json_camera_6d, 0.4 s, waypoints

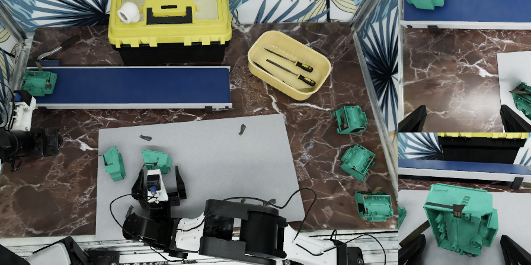R -110 111 869, -9 -83 56, 100 -10 1, 92. L -394 19 781, 1 -3 100, 100 -2 -1, 92. Camera 871, 0 -39 -92
{"right": {"position": [-0.110, 0.111, 0.869], "rotation": [-0.043, -0.554, -0.832, 0.995, -0.097, 0.013], "gripper": 0.092}, "left": {"position": [-0.394, 0.019, 0.781], "rotation": [-0.016, -0.999, -0.035, 1.000, -0.016, -0.006], "gripper": 0.092}}

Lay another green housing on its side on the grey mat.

{"right": {"position": [-0.062, 0.104, 0.809], "rotation": [-0.104, -0.685, -0.721, 0.990, -0.144, -0.005], "gripper": 0.093}, "left": {"position": [-0.394, 0.019, 0.781], "rotation": [-0.017, -0.999, -0.034, 1.000, -0.017, -0.004], "gripper": 0.093}}
